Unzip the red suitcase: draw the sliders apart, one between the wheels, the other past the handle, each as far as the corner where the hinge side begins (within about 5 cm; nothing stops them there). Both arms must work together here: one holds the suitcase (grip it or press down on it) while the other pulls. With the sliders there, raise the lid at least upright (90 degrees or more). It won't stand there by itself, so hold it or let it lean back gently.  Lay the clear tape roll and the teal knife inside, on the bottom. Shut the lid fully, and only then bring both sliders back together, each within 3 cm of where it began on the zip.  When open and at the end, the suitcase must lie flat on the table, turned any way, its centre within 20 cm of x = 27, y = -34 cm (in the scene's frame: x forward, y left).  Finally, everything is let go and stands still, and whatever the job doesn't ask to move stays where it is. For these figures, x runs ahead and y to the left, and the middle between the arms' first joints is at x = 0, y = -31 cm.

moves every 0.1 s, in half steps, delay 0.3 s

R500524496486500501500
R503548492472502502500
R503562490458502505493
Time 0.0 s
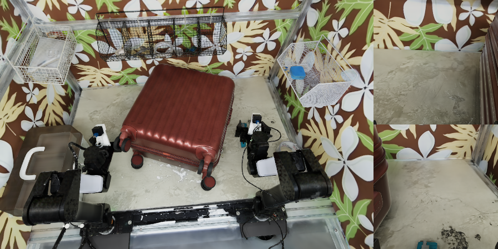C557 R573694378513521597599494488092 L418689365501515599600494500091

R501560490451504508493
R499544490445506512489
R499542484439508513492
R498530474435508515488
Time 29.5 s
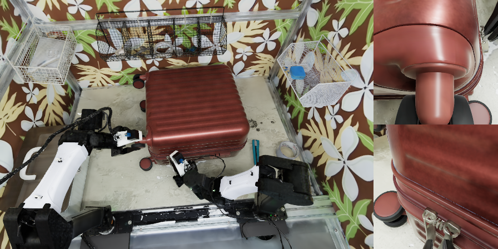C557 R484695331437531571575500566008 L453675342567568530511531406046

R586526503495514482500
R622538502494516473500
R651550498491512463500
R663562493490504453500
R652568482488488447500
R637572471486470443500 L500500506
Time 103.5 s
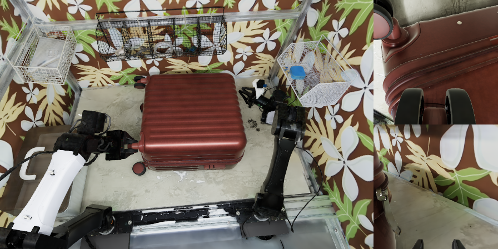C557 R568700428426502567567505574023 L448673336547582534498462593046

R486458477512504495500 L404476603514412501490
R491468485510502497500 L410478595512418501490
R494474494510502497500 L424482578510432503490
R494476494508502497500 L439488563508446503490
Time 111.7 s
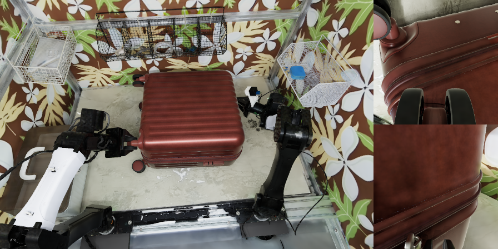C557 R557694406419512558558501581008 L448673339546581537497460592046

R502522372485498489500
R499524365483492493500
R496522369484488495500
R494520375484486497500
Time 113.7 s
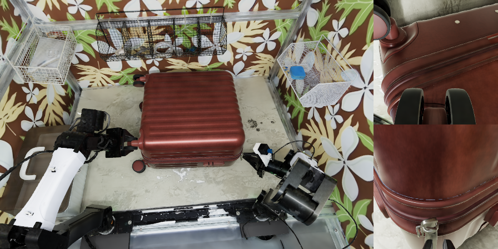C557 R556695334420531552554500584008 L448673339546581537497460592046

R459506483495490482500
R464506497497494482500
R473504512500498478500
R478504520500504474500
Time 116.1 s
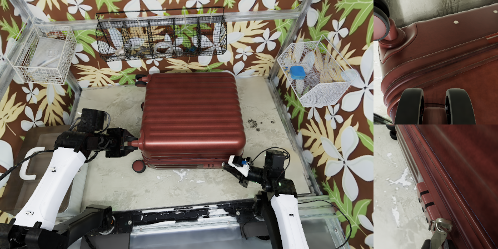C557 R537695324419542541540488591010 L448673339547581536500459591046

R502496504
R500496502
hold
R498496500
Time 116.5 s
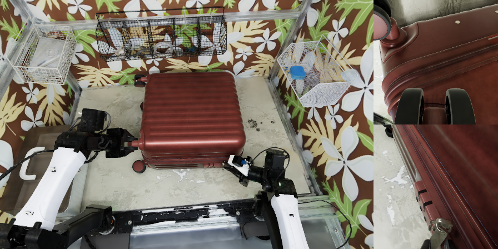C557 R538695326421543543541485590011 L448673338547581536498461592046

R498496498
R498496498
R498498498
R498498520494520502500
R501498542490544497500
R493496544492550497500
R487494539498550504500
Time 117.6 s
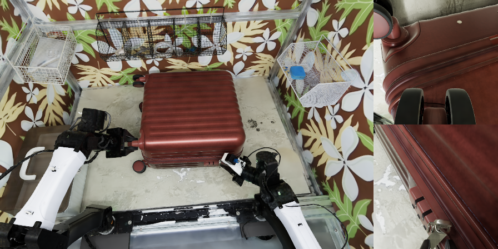C557 R534695327430548553552483584012 L448673338546581535496462592046

R473456536509552535500
R467448534511554543506
R462444529508556551500
R454440524506554557500
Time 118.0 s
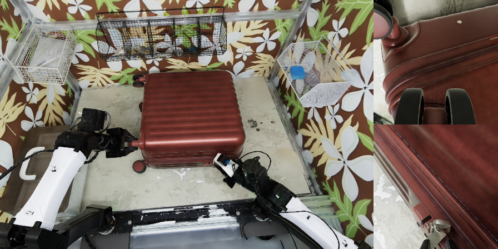C557 R528695327437546562562482577012 L448673338546581535496462592046

R446442518503552560500
R439446511501548562500
R425452506497540558500
R414460499494532554500
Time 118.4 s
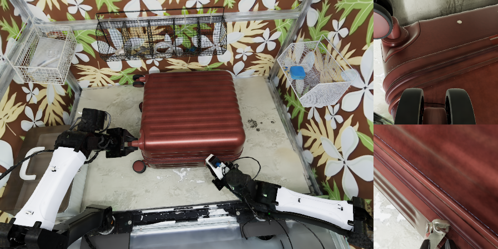C557 R520695327445540573574484565012 L448673338546581535496462592046

R394470494492520546500
R381476487493510538500
R367482484494498532500
R361488481492488525500
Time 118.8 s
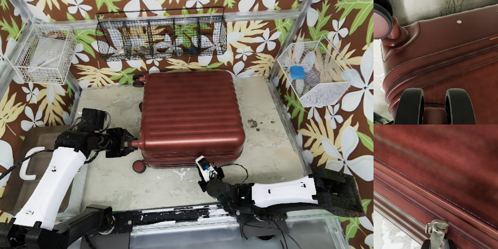C557 R508695327452533581584490554011 L448673338546581536497462592046

R373492482492484521500
R387498481491482515506
R415500483489484513500
R437504485489488511500
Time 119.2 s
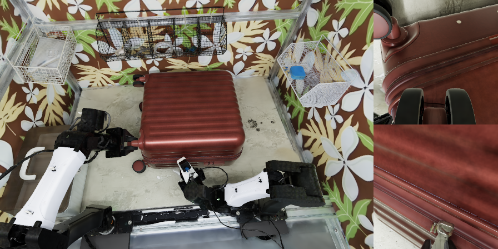C557 R489694327450529582584492554010 L448673339546581536497461592046

R459504485489490509500
R471504486489490509500
R477504484489492507500
R479504484489492507500
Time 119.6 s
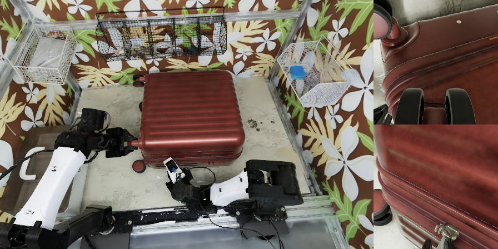C557 R480694326447528580582494556009 L448673339546581536497461592046

R479504484489492509500
R481504486487492509500
R481504486489492507500
R485504489489494507500
R489504489492494503500
R493504489494496502506
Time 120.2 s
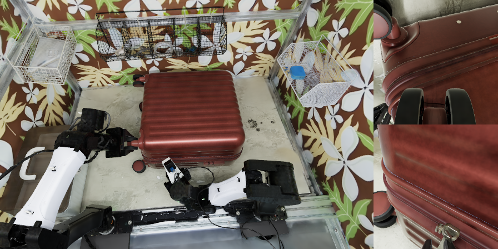C557 R478694326446528579582496557009 L448673339546581536497461592046

R495504490
R497504492
R499504492
R500504494
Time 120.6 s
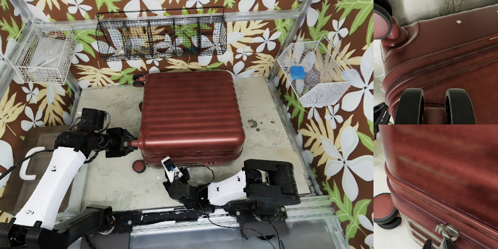C557 R477694326445529579582499557008 L448673339546581536497461592046

R500504494
R500504496
R500502498
R502502498500500500500
R500500500500500500514 L500500500500500500540
R500500502500500500510 L500500498500500500540
R506504504500502498505 L500502494496500500538
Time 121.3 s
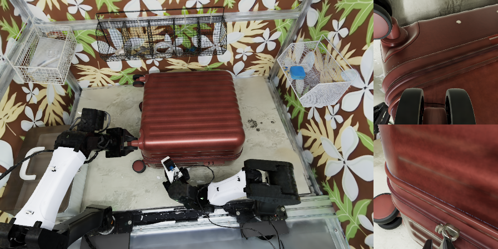C557 R477694326445529579582499557008 L448673339546581536497461592046

R517518509501506492500 L499506486490498497507
R530526504499506486500 L496502476484498499500
R536530497499506482500 L493496465482500499500
R549532484496504472500 L485478459484500497500
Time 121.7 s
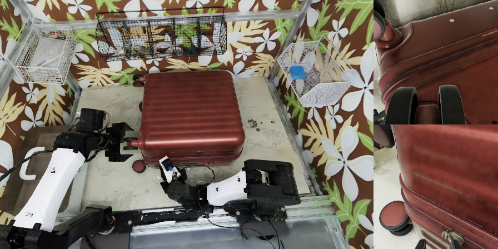C557 R475691325442527577581503559019 L448672339546580538500457590090

R562536475495500461500 L477462456486502497500
R575532470492494451500 L471448466498506500500
R585530471489488441500 L470444476508512503500
R588516477483482434500 L468452501525520510494
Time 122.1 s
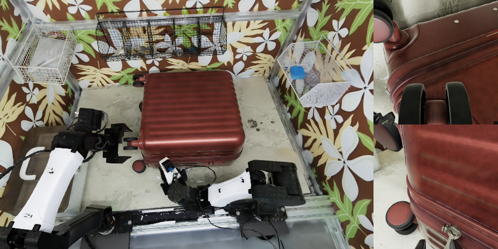C557 R475688321440527575579505561019 L445670337545581537502458591090

R584502480477478430500 L468458524539528515494
R587490493471476430500 L474472548552538524488
R594490505468476427500 L478476573566544529491
R608500527464480421495 L487488583574548534486
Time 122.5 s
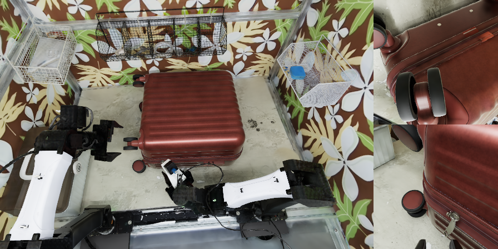C557 R480677314434538565571502570019 L439662337543579544512446583085

R613506537458482416495 L491500588576550534490
R616514553454486416495 L499504588575552536486
R615522563450490416500 L503500591579552536491
R608544581448496416500 L507500589579552538486
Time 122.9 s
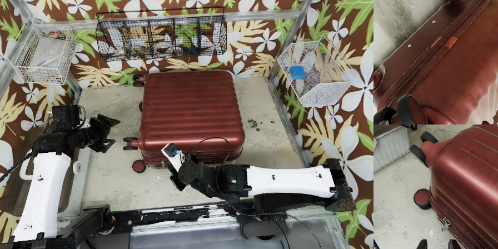C557 R486657318434555551563504577014 L435661348541569559540428556067

R601554590446500420500 L507504585579550540490
R591568593451504432500 L510504579579550542486
R583572589458506443500 L512502573581548542491
R569580566467506455500 L513502565583548543486
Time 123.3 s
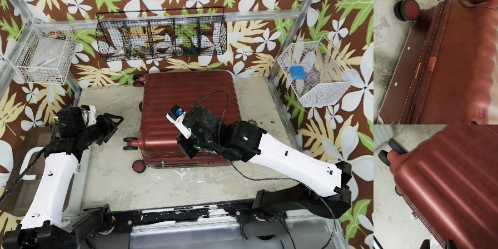C557 R495645337448574542566504575012 L435666359545555570565425516049

R554582550473506464500 L514504557583548543490
R546588524478504470500 L514506547585550543489
R540588507480504474500 L519508540585552543494
R545592491478504472500 L524516528583554539500
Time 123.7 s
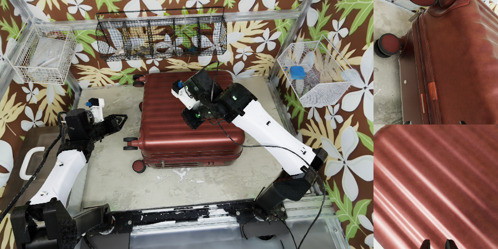C557 R501647353460583538570501571012 L436671369552540576579443475031

R551596484474504470500 L527524518579556536500
R558592476473506466500 L527536514570556530500
R562592473469506463500 L527544512562554523500
R569596467467504459500 L524546524545546512500
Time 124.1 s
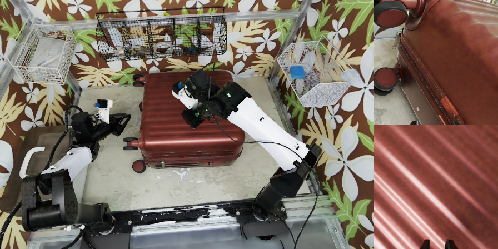C557 R501653354463586534570501571012 L438678375564525573577475441025

R573602462461504455500 L519540540534538505500
R571604461461504455500 L511522569522526496500
R569600465463504457500 L505516587511518491500
R562594471467504459500 L504514597501512486500
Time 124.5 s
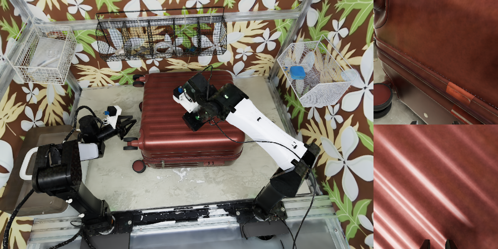C557 R503658352467590530570501571012 L441689380576517562564497423025

R560586475469504463500 L506516601493512483500
R558580476471504464500 L512518597487516481500
R556580476471504466500 L513524593485520481500
R556580476471504466500 L515528587483526483500
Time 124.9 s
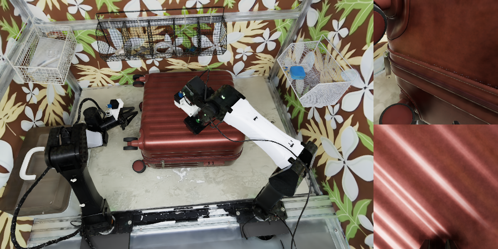C557 R505661350471592526570501571012 L439690397579510560560504420025

R558580476471504466500 L516532581481530482500
R556580476471504466500 L515534569481528484500
R556580476473504466500 L513538559479526486500
R554580474473504464500 L511540541481520490500
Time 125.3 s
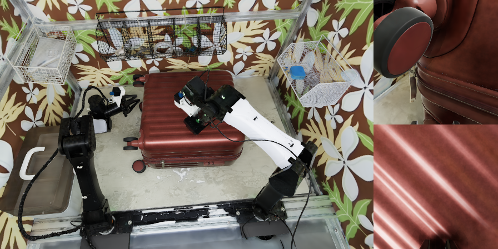C557 R505661350471592526570502572012 L440690415585503553553506415025

R554580474473504464500 L509538533483514493500
R554580474473504464500 L509536513481510492500
R554580474473504464500 L508536505479508492500
R554580474473504464500 L508538497477508492500
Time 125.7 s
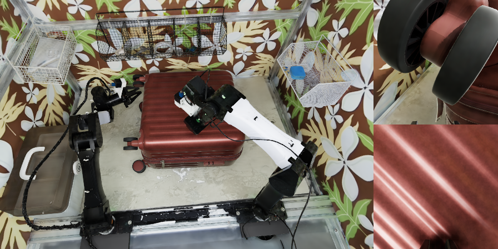C557 R505661350471592526570502572012 L440690425589500546546509412025

R554580476473504464500 L508536497478508494500
R554580474473504464500 L506536498478506494500
R554580474473504464500 L506536498478506494500
R554578474473504464500 L506532498480504494500
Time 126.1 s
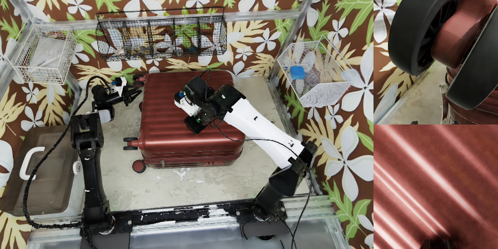C557 R505661350471592526570502572012 L440690425589500545545508411025

R554580474473504464500 L504524498486504495500
R554580474473504464500 L502508498492502497500
R554580476473504464500
R554580474473504464500 L500494500
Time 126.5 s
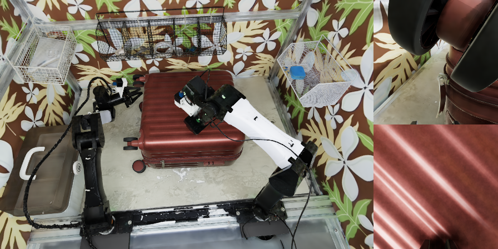C557 R505661350471592526570502572012 L441695425590501543543499410025

R554580474473504464500 L500492500
R554580474473504464500 L500492500
R554580474473504464500 L500492500
R554580474473504464500 L500492500
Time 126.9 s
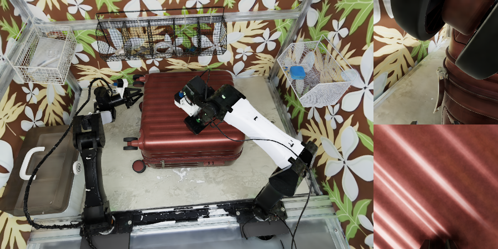C557 R505661350471592526570502572012 L441696425591502542542497410025

R554580474473504464500 L500492500
R554580474473504464500 L500492500
R554580474473504464500 L500492500
R554580474473504464500 L500492500
R554580474473504464500 L500494500
R554580474473504464500 L500494500
R554580474473504464500 L500494500
R554580474473504464500 L500494500
R554580474473504464500 L500494500
R554580474473504464500 L500494500
R554580474473504464500 L506482498497504492500
R554580474473504464500 L512470497491508481500
R554580474473504464500 L522472500486512475500
R554580474473504464500 L528486504482514471500
R554580474473504464500 L533524509476514472500
R554580476473504464500 L535548511472514476500
R554580474473504464500 L531550512477508484500
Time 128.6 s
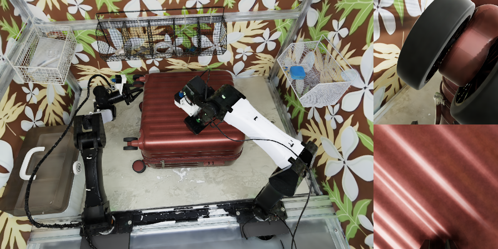C557 R505661350471592526570502572012 L444686426592493539538495408025

R554580474473504464500 L523542514485502491500
R554580474473504464500 L513534513490500495500
R554580476473504464500 L515534511492500497500
R554580476473504464500 L515536509490500497500
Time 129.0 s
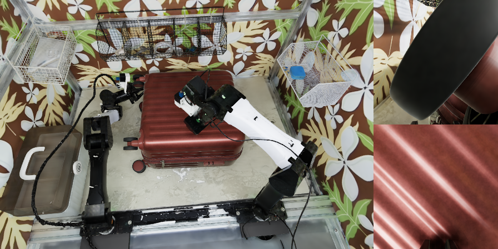C557 R505661350471592526570502572012 L449688427593489534532486406025

R554580474473504464500 L512538505488500497500
R554578476473504464500 L510538505490500497500
R554580476473504464500 L510538505490500497500
R554578474473504464500 L510538505490500497495
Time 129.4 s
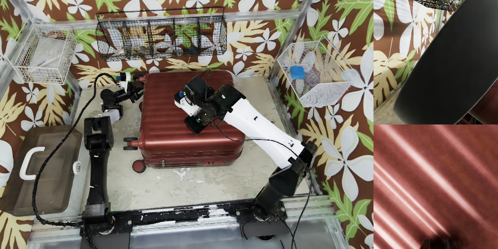C557 R505661350471592526570502572012 L450688428593488534532487406025

R554580474473504464500 L510538505490500497495
R554580476473504464500 L510538503490502497489
R554580476473504464500 L508534501490502499489
R554578474473504464500 L506528496492504501491
R554580474473504464500 L509524493492506501494
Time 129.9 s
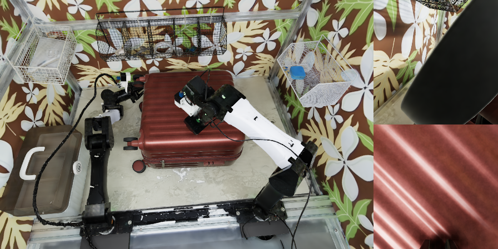C557 R505661350471592526570502572012 L450689429592487536534486407017

R554580476473504464500 L509522489494508504495
R554580474473504464500 L509522489494508504495
R554580474473504464500 L509522491494506504495
R554580474473504464500 L509522491494506504505
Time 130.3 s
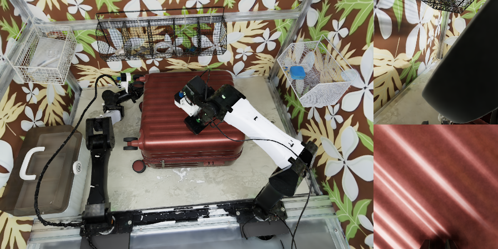C557 R505661350471592526570502572012 L450689430592486537535485408008

R554578476473504464500 L509522491494508504500
R554580474473504464500 L509522491494508502500
R554580474473504464500 L509522491494508504500
R554580474473504464500 L509522491494506504500
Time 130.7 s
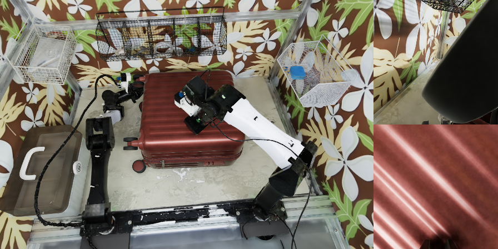C557 R505661350471592526570502572012 L450689430592486537535485408008

R556580474473504464500 L509522489494506504500
R554580474473504464500 L509522489494506504500
R554580474473504464500 L509522491492506503500
R554580474473504464500 L509520491492508503500
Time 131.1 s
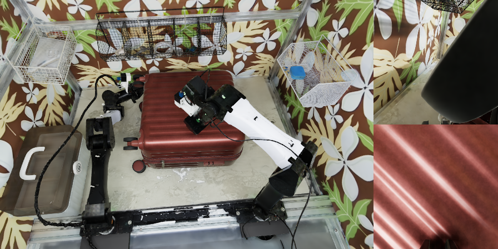C557 R505661351470592526570502572012 L450690430592486537535485408008

R554580474473504464500 L509522491492508503500
R554580474473504464500 L507520487496508504500
R554580474473504464500 L505520482500508506500
R556580474473504464500 L500520474503508508500
R554578474473504464500 L495518467509506511500
R554580474473504464500 L489520457511506513500
R554580474473504464500 L488520453513506517500
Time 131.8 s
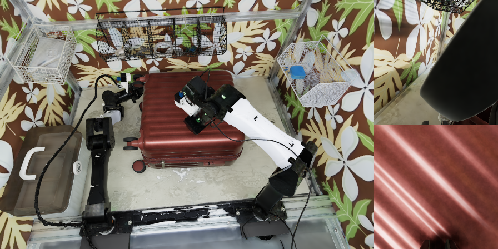C557 R505661351470592526570502572012 L449690430591485538536487408008

R554580474473504464500 L490520449511506517500
R556578474473504464500 L492520445511508519500
R554580474473504464500 L497520442509508519500
R554578474473504464500 L501522438509508519500
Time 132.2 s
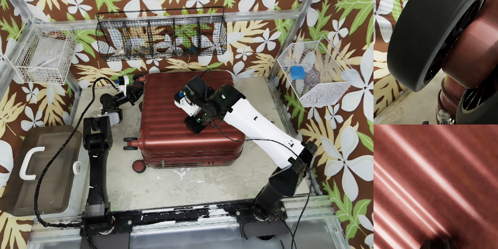C557 R505661351470592526570502572012 L447690426590485540540494408008

R554578474473504464500 L505526430504508520500
R556580474473504464500 L510528425502510520500
R554578474473504464500 L511534411496510522500
R554578474473504464500 L514538403492510523500
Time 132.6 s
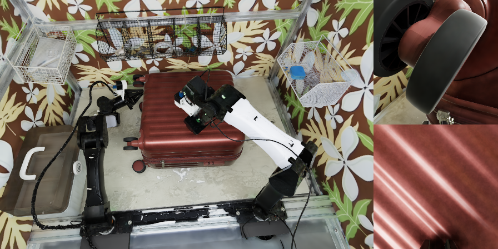C557 R505661351470592526570502572012 L445690419590488543543501410007

R554580474473504464500 L513546389484512525500
R556578474473504464500 L513552381480514525500
R554580474473504464500 L514552375474518524500
R554580474473504464500 L512554369470520522500
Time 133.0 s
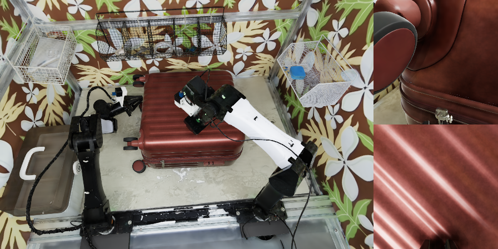C557 R505661351470592526570502572012 L445690408589496546546504411007

R554578474473504464500 L512550371469520518500
R556578474473504464500 L512548375469520514500
R554578474473504464500 L512538379471516510500
R554578474473504464500 L512530379473512508500
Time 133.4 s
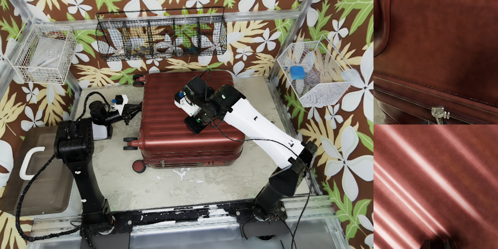C557 R505661351470592526570502572012 L446690393589509545545505411007

R554578474473504464500 L512518377476506502500
R556578474473504464500 L511508381480502496500
R554580474473504464500 L511498385487498489500
R554578474473504464500 L510488392491498485500
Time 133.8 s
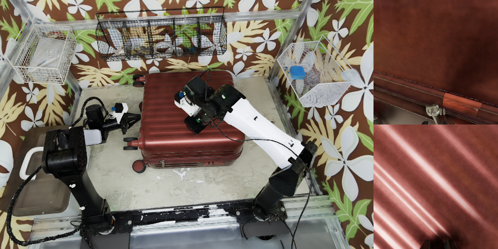C557 R505661351470592526570502572012 L447690379589517541541503409007

R554578474473504464500 L509486404493500481500
R554578474473504464500 L511482415496502480500
R554580474473504464500 L510484421498506480500
R556578474473504464500 L510486421498508480500
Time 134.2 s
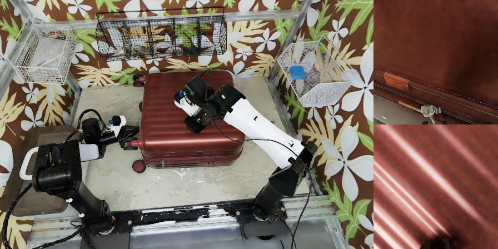C557 R505661350471592526570502572012 L447690363588515545545500411007

R554578474473504464500 L510492423497510484500
R554580474473504464500 L512500423497512486500
R554578474473504464500 L510508423497512492500
R556578474473504464500 L510518421492512495500
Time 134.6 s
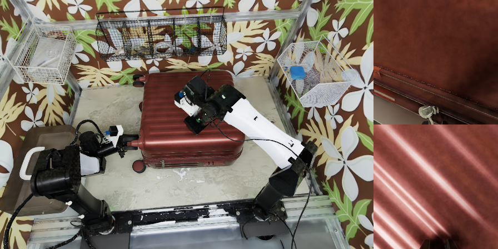C557 R505661350470592526570502572012 L448690354588508547548498412007

R554580474473504464500 L510526421488512499500
R554580474473504464500 L510534421486510501500
R554580474473504464500 L510538421484508505500
R554578474473504464500 L510540421483506507500
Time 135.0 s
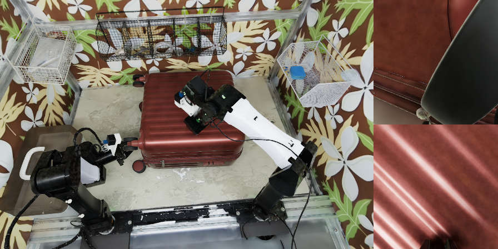C557 R505661350471592526570502572012 L448690346588506546546501411007

R554578474473504464500 L509524433491504509500
R554578474473504464500 L510510445501504510500
R554578476473504464500 L509512461500502506500
R554578476473504464500 L506512470
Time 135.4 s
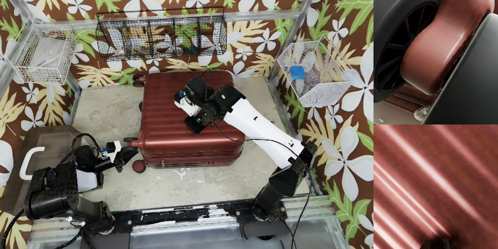C557 R505661350471592526570502572012 L448690338589510545545505411007

R554578476473504464500 L504512478
R554578474473504464500 L503512482
R554578474473504464500 L503512484
R554578476473504464500 L501512488
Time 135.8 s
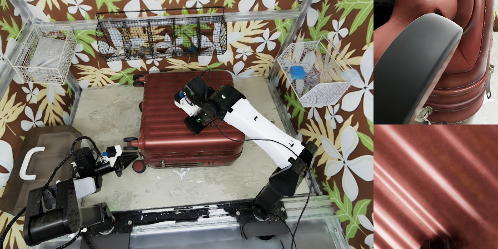C557 R505661350471592526570502572012 L449690335589511544544505410007

R554578476473504464500 L501512488
R554578476473504464500 L501512490
R554578476473504464500 L501512490
R554578476473504464500 L501512490
